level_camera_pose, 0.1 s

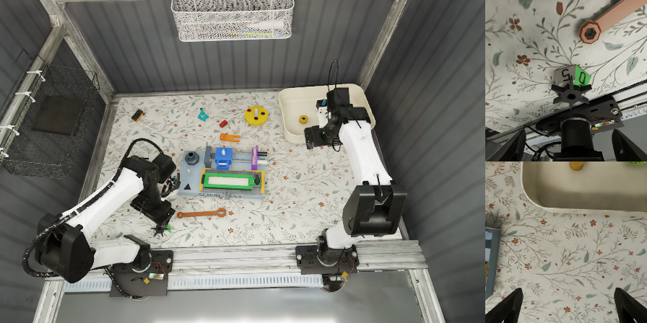R 243 774 526, -4 93 36, 99 -1 14, 90. L -304 856 292, -12 97 -20, 85 0 -53, 78. Camera 959, -2 86 50, 100 3 0
R561693382496593536599499514090 L424714323488597480585500447078

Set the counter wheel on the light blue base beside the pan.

L423714322487597479585500447078
